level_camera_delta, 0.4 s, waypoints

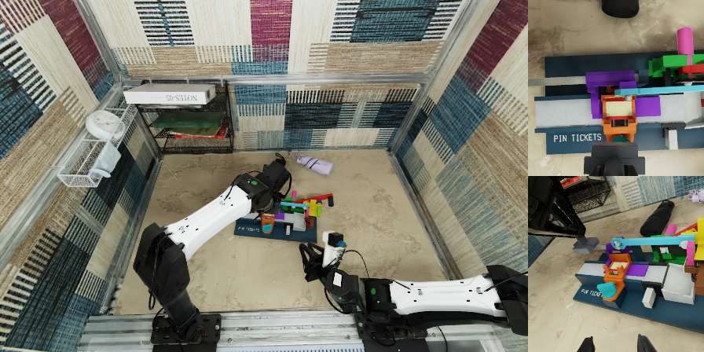R 120 695 292, -44 26 86, 85 42 32, 29. L 0 683 436, 8 89 46, 99 -1 -16, 13. Camera 863, -1 78 63, 100 1 0

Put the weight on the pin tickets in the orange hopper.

R500500500500500500499 L512529521506496499494
